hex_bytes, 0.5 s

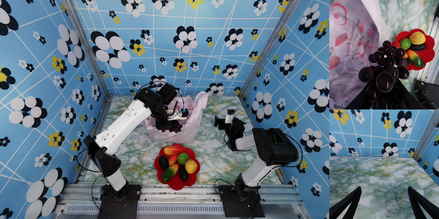R 390 726 558, 2 24 97, 100 -2 -2, 92. L 10 562 387, 26 95 19, 15 15 -98, 42. Camera 842, 0 76 65, 100 0 0

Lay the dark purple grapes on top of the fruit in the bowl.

8008008008008008000007B1A85A2D65679CA84A82
